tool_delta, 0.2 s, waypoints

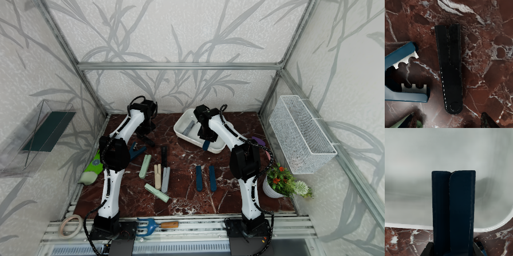R 100 756 530, 11 97 20, 92 -2 -39, 30. L -272 786 585, -20 97 15, 64 2 77, 59. Camera 891, 1 78 63, 100 -1 0

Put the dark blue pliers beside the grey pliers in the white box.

R559517514499501506470 L500500500500500500501
